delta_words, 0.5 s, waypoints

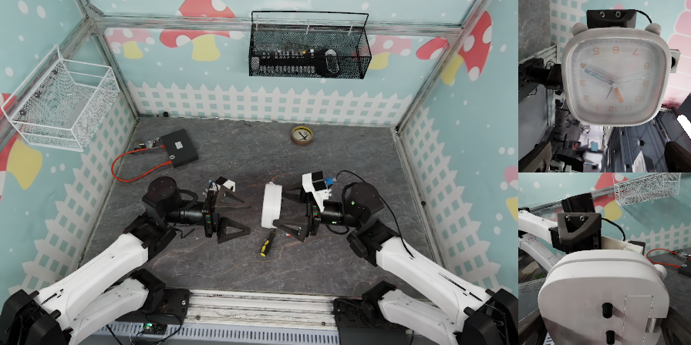R 64 588 307, -99 0 12, 12 22 97, 89. L -20 585 275, 99 0 -11, 2 -98 21, 93. Camera 875, 2 82 57, 100 -2 0

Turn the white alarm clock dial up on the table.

R down 1 near 1 close 41 L right 17 up 4 near 2 tipaway 1 open 1
